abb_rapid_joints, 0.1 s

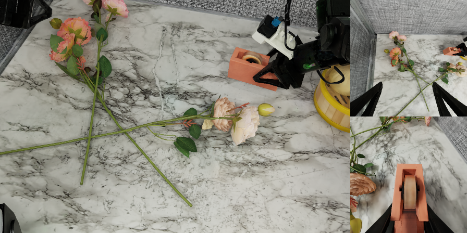R joints 15 148 127 -44 -44 -56, 523 -34 60, 10 74 -66, 99 -14 0, 43. L joints 27 86 80 -48 30 23, 374 401 256, 68 -22 -70, -16 -98 15, 93. Camera -116 -6 711, 58 15 -80, 26 -97 0
T_ROB_R: MoveAbsJ [14.7,148.3,127.0,-43.7,-44.1,-55.8], vmax, fine, tool0;
T_ROB_R: g_MoveTo 43.4;
T_ROB_L: MoveAbsJ [27.0,85.7,79.8,-48.1,30.4,22.7], vmax, fine, tool0;
T_ROB_L: g_MoveTo 92.8;

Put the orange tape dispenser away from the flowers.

T_ROB_R: MoveAbsJ [14.7,148.1,127.0,-44.7,-44.0,-56.1], vmax, fine, tool0;
T_ROB_R: g_MoveTo 0.0;
